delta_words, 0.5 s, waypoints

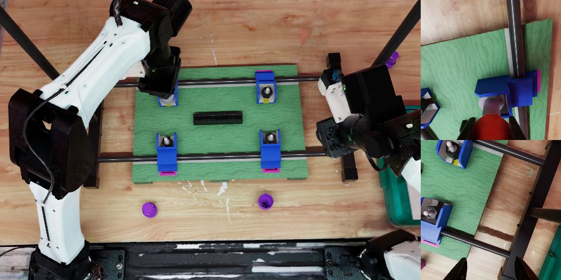R 215 712 258, -13 92 36, 94 0 35, 50. L -120 752 373, 0 100 0, 17 0 99, 30. Camera 846, -3 95 32, 100 3 0

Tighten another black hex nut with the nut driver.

R right 0 tipaway 0 close 1 L left 1 down 1 near 2 cw 57 close 12
